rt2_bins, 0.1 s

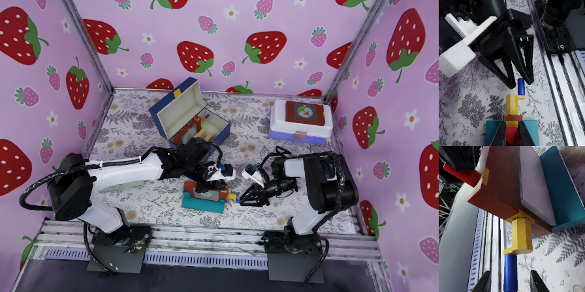R 129 -126 75, -29 87 -39, 72 -7 -69, 36. L 150 -49 146, -9 -74 -67, -99 12 0, 11. Camera -194 -42 911, 56 1 -83, 4 -100 1

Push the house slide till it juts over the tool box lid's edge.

0 132 120 131 126 129 127 164 128 129 127 130 128 128 160
